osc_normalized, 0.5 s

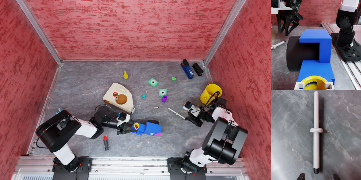R 263 -351 53, 34 46 -82, 82 -57 2, 28. L 175 -29 123, -14 -98 -13, -99 13 8, 36. Camera -83 -38 924, 52 1 -85, 1 -100 -1

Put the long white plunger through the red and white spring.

[0.036, 0.066, -0.112, 0.019, -0.008, -0.002, 0.44, 0.002, 0.000, 0.001, 0.000, 0.000, 0.000, 1.00]
